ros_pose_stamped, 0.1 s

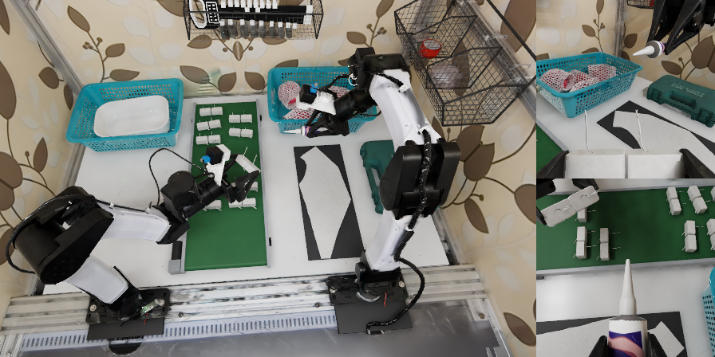R 351 -183 240, 7 67 -74, 100 -9 1, 25. L 286 -9 188, 60 -80 -4, -79 -60 12, 76. Camera -161 -40 851, 52 -3 -85, -7 -100 0
right_pose: {position: {x: 0.3512, y: -0.1829, z: 0.2398}, orientation: {x: -0.684, y: -0.632, z: -0.273, w: 0.241}}
right_gripper: {position: 0.0254}
left_pose: {position: {x: 0.2861, y: -0.0094, z: 0.1875}, orientation: {x: 0.663, y: -0.282, z: 0.600, w: 0.348}}
left_gripper: {position: 0.0763}

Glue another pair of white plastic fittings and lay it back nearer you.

right_pose: {position: {x: 0.3398, y: -0.1850, z: 0.2439}, orientation: {x: -0.694, y: -0.623, z: -0.266, w: 0.246}}
right_gripper: {position: 0.0000}
left_pose: {position: {x: 0.2686, y: 0.0010, z: 0.1435}, orientation: {x: 0.791, y: -0.170, z: 0.525, w: 0.264}}
left_gripper: {position: 0.0603}
